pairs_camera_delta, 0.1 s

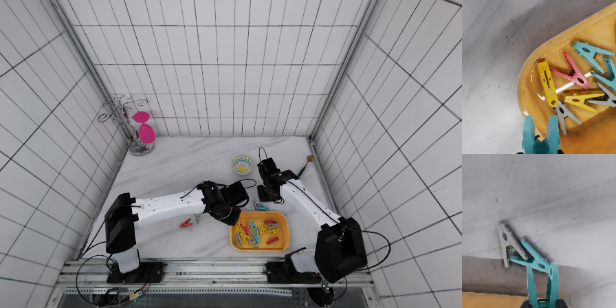R 160 183 849, 1 39 92, 99 -13 4, 17. L -1 259 780, 23 54 81, 87 25 -42, 16. Camera 887, 0 -64 -77

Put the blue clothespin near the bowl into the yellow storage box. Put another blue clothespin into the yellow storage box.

R: position x=+12 y=+39 z=-18 rotation rx=-3.2 ry=+1.4 rz=+1.5 grip=-17 | L: position x=+36 y=-7 z=+8 rotation rx=+4.8 ry=+5.1 rz=-0.3 grip=-16
